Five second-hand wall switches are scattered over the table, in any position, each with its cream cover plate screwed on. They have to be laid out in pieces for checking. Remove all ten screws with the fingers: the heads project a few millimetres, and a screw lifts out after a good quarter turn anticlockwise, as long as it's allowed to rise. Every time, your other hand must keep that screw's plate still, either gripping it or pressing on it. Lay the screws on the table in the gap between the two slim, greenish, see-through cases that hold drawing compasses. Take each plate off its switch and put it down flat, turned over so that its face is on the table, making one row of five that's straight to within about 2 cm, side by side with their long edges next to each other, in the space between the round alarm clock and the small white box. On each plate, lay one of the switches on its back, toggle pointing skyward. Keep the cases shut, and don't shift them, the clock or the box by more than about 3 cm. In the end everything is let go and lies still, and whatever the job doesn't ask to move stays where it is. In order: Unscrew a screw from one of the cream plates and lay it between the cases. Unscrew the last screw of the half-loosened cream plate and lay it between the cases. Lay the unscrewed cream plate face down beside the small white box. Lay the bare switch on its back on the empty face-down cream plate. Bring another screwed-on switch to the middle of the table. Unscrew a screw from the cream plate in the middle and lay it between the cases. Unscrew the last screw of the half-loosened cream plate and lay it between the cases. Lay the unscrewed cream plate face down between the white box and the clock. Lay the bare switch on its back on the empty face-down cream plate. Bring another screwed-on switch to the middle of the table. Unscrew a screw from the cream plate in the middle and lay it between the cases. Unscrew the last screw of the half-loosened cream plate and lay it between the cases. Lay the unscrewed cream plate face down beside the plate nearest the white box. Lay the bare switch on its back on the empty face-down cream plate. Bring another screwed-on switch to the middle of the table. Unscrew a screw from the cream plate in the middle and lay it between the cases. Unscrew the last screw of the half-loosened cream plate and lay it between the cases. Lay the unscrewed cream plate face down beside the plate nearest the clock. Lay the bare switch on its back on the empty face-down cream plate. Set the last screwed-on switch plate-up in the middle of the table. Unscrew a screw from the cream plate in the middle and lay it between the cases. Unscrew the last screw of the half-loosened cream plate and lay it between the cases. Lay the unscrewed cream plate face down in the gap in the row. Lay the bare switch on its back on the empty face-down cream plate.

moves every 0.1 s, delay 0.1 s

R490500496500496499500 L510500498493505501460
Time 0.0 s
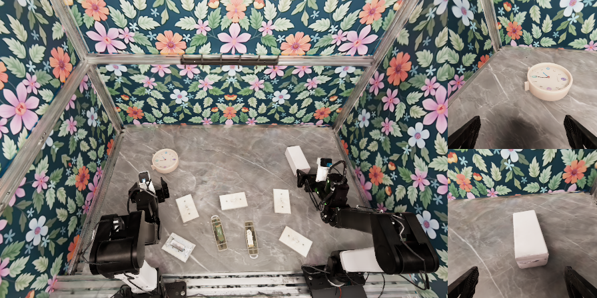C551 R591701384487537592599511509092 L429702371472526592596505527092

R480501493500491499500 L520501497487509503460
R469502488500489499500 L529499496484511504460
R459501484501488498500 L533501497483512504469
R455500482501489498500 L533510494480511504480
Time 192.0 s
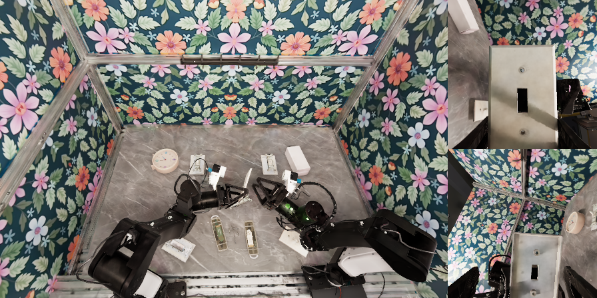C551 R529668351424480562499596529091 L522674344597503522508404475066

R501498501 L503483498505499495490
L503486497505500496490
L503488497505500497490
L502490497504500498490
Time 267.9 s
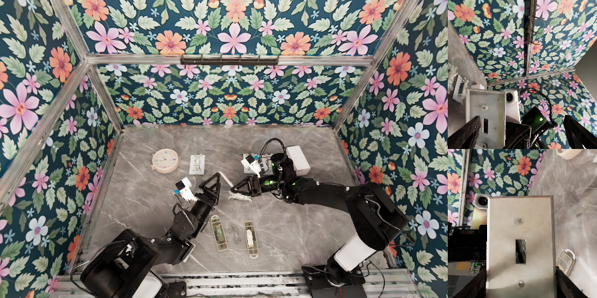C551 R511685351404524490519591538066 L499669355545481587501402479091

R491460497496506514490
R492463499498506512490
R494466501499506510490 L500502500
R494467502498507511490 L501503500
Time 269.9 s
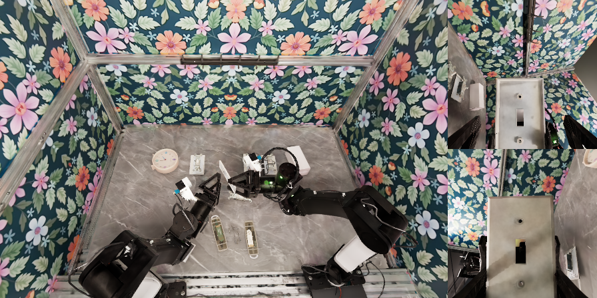C551 R507671350400501501501598520066 L500669355546481587501402478091

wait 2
L503500503
L505500507
L506499511
L507498515500500499500
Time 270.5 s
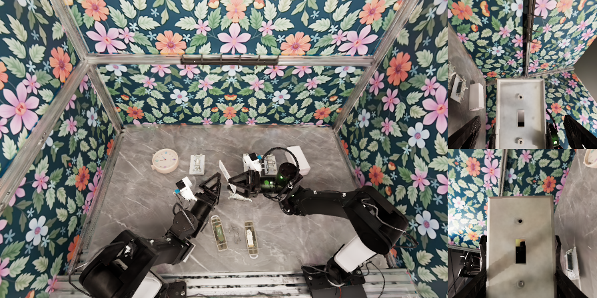C551 R507671350400501501501598521066 L500669355546481587500402478091

L506499511
L505500511
L504500510
L505499511
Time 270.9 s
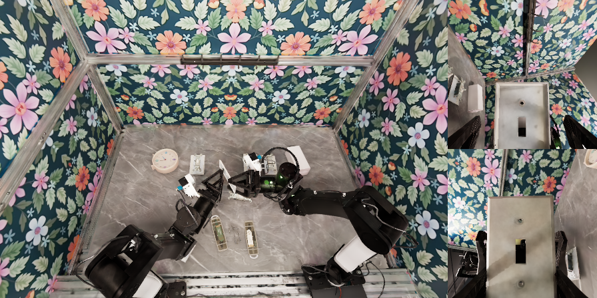C551 R507670350400500501501598521066 L502668358546481587500402478091

L504499511500501499500
L504499511
L503499510
L502500508
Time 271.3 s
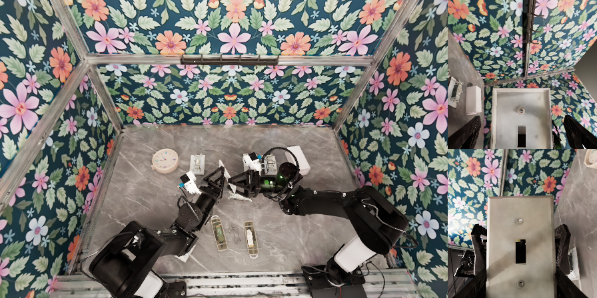C551 R507670350400500501501598521066 L503667361546480587500403478091

L501501506
L501503505
L501503504
L501503504
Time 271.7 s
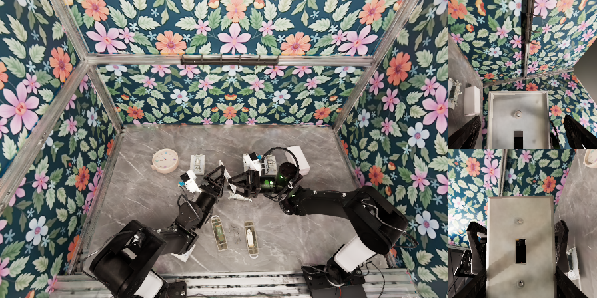C551 R507671350400501501501598520066 L503667361546480586499403477091

L501503504
L501503504
L501502502
hold
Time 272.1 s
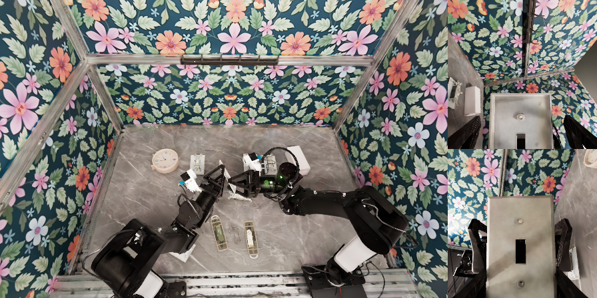C551 R507671350400501501501598520066 L503667362547481586499402478091

hold
L500500500500501499482
L500500500500501500482
L500500500500500500460
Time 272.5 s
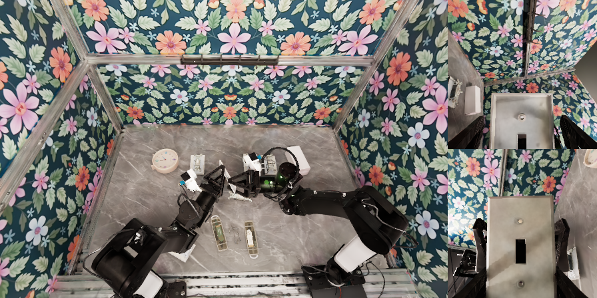C551 R507671350400501501501598520066 L503668362547481586499402479074

L500499500501500500460
L500499500501500500460
L500499500501500500460
L500499500501500500460
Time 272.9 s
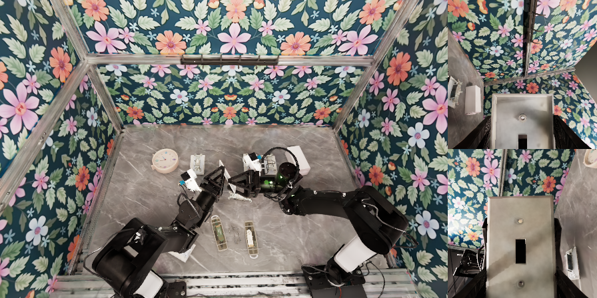C551 R507671350400501501501598520066 L503668362547481586499402479066

hold
hold
hold
hold
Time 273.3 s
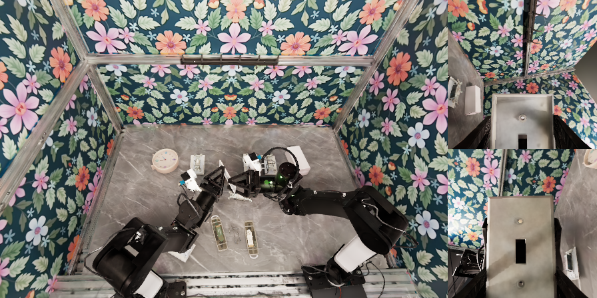C551 R507671350400501501501598521066 L503668362547480586499402478066

hold
R501500500500500500514
R502500500
R502500500500500500520
R503500500500500500509
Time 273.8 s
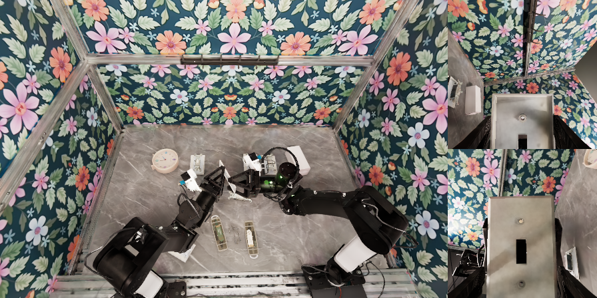C551 R507671350400501501501598521080 L503668362547481586499402479066

R512500500500500500505 L496501492500500501490
R520500500 L491503484499500502490
R530504500504502496500 L487514490496501509490
R536512501507504491500 L486523499494502516490
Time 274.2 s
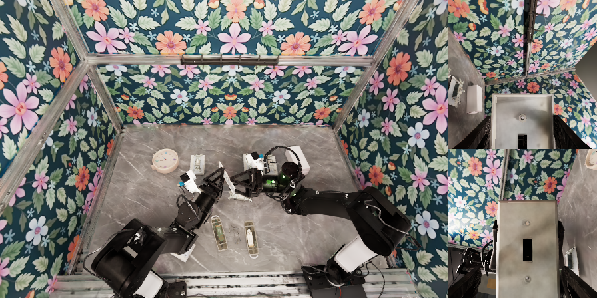C551 R511669350400500502500597523087 L501668360548481586501402478066

R535522501510506485500 L489533515491503523490
R533531502512507481500 L495541522488504526490
R531543504511508478505 L501539526488506527490
R531551506511509476505 L504538528488507528490
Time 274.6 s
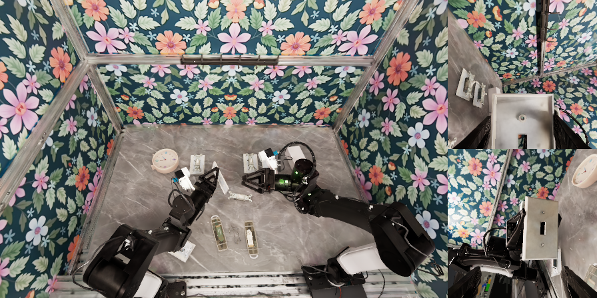C551 R521668351401509510512592538089 L497674367550497586521404484066

R531554508511510476500 L503543528486506529490
R532553508512510476500 L502546527485506529490
R532551509513511476500 L500546527485505529490
R532549509513511477500 L498546527485505529490
